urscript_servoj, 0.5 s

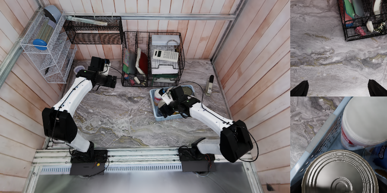R joints 29 72 43 -29 -7 -11, 260 -136 102, 40 37 -84, 66 -75 -1, 86. L joints -14 89 79 -47 0 0, 388 205 197, 54 -13 -83, -24 -97 0, 86. Camera -189 0 948, 53 -2 -85, -2 -100 1
servoj([0.5003, 1.2486, 0.7548, -0.5043, -0.1229, -0.1928]) # right
rq_move(3) # right
servoj([-0.2471, 1.5523, 1.3845, -0.8118, 0.0041, -0.0074]) # left
rq_move(1) # left

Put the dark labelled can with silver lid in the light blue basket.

servoj([0.4413, 1.0341, 0.9918, -0.9593, -0.1486, -0.2440]) # right
rq_move(0) # right
rq_move(0) # left
